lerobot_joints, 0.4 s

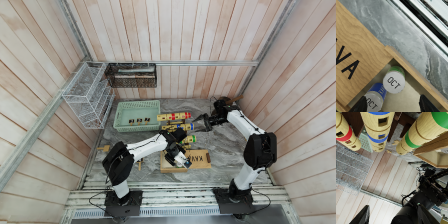R joints 8 103 84 -60 -61 75, 337 -111 211, -3 89 -46, -88 -24 -41, 58. L joints -51 100 73 -53 20 83, 172 -6 96, -17 -33 -93, -70 71 -12, 62. Camera -118 62 904, 63 -1 -77, -2 -100 0
{"right_j1.pos": 7.7, "right_j2.pos": 102.6, "right_j3.pos": 84.4, "right_j4.pos": -60.2, "right_j5.pos": -61.3, "right_j6.pos": 75.2, "right_grip.pos": 62, "left_j1.pos": -51.3, "left_j2.pos": 100.4, "left_j3.pos": 73.3, "left_j4.pos": -53.3, "left_j5.pos": 20.2, "left_j6.pos": 83.0, "left_grip.pos": 66}

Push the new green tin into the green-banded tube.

{"right_j1.pos": 7.7, "right_j2.pos": 102.6, "right_j3.pos": 84.4, "right_j4.pos": -60.2, "right_j5.pos": -61.3, "right_j6.pos": 75.2, "right_grip.pos": 63, "left_j1.pos": -51.4, "left_j2.pos": 101.9, "left_j3.pos": 73.8, "left_j4.pos": -53.3, "left_j5.pos": 19.8, "left_j6.pos": 82.6, "left_grip.pos": 53}
